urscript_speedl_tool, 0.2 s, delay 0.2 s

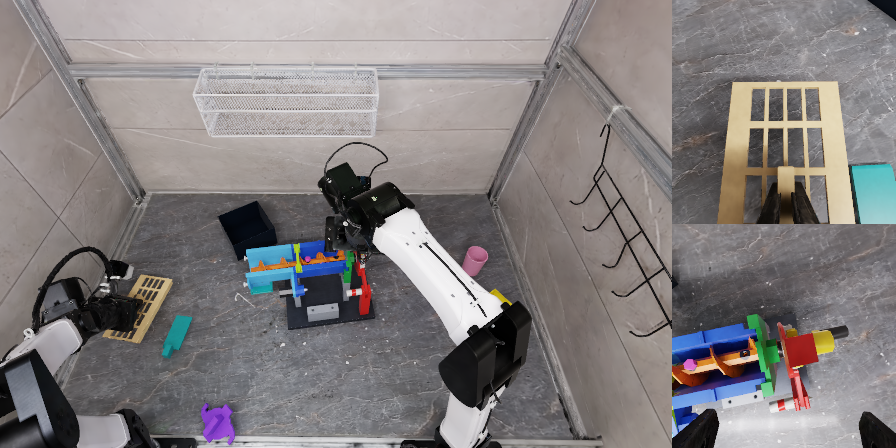R 49 617 474, 4 88 47, 100 -1 -8, 89. L -477 795 424, 13 72 68, 98 -1 -18, 9. Camera 873, 0 76 65, 100 0 0

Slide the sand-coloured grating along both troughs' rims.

speedl(in_tool([-0.033, 0.104, 0.048, -0.17, 0.10, 0.25]), a=5) # right
rq_move(11) # right
speedl(in_tool([0.036, 0.046, 0.000, -0.27, -0.02, 0.27]), a=5) # left
rq_move(255) # left
